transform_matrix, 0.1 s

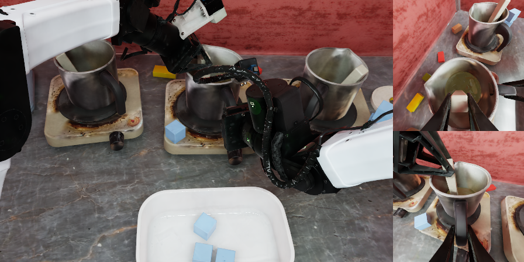R 395 -50 121, 86 30 -42, 33 -95 0, 17. L 488 7 173, 34 -68 -65, -92 -39 -7, 23. Camera -85 29 599, 67 -2 -74, 0 -100 2
right matrix: 0.392 0.326 0.860 0.395 0.136 -0.945 0.296 -0.050 0.910 0.001 -0.415 0.121; gripper: 0.017
left matrix: 0.202 -0.919 0.338 0.488 -0.618 -0.387 -0.685 0.007 0.760 -0.070 -0.646 0.173; gripper: 0.023

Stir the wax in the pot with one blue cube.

right matrix: 0.392 0.325 0.861 0.395 0.136 -0.946 0.295 -0.050 0.910 0.002 -0.415 0.121; gripper: 0.000
left matrix: 0.297 -0.889 0.348 0.467 -0.609 -0.458 -0.648 -0.008 0.735 -0.020 -0.677 0.173; gripper: 0.000
